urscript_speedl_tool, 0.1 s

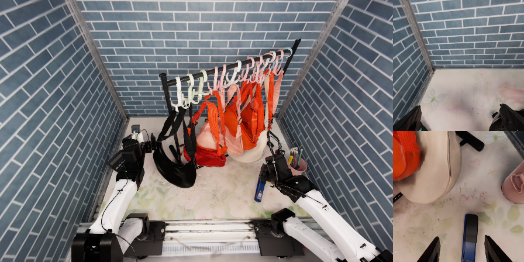R 353 720 356, 15 74 65, 95 8 -31, 50. L -260 615 481, -14 21 97, 99 8 13, 94. Camera 881, 1 77 64, 100 -1 0

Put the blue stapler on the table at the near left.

speedl(in_tool([-0.083, 0.004, -0.002, -0.10, -0.17, 0.06]), a=5) # right
rq_move(120) # right
speedl(in_tool([0.000, 0.000, 0.000, 0.00, 0.00, 0.00]), a=5) # left
rq_move(0) # left
